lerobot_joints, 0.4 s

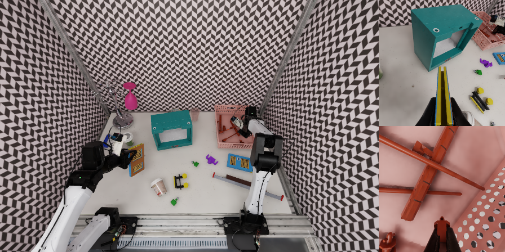R joints -9 123 95 -33 6 -57, 513 -404 56, 44 -19 -88, 62 -65 44, 10. L joints -2 46 43 -32 27 3, 265 218 227, 72 -48 -50, -43 -87 22, 14. Camera -119 -55 878, 64 1 -77, 0 -100 -1
{"right_j1.pos": -8.9, "right_j2.pos": 123.4, "right_j3.pos": 94.9, "right_j4.pos": -33.0, "right_j5.pos": 6.4, "right_j6.pos": -56.7, "right_grip.pos": 10, "left_j1.pos": -1.9, "left_j2.pos": 45.7, "left_j3.pos": 43.3, "left_j4.pos": -32.2, "left_j5.pos": 27.5, "left_j6.pos": 3.3, "left_grip.pos": 15}

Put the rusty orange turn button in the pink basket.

{"right_j1.pos": -9.4, "right_j2.pos": 125.3, "right_j3.pos": 95.3, "right_j4.pos": -35.0, "right_j5.pos": 5.8, "right_j6.pos": -57.0, "right_grip.pos": 31, "left_j1.pos": -1.9, "left_j2.pos": 45.7, "left_j3.pos": 43.3, "left_j4.pos": -32.2, "left_j5.pos": 27.5, "left_j6.pos": 3.3, "left_grip.pos": 0}
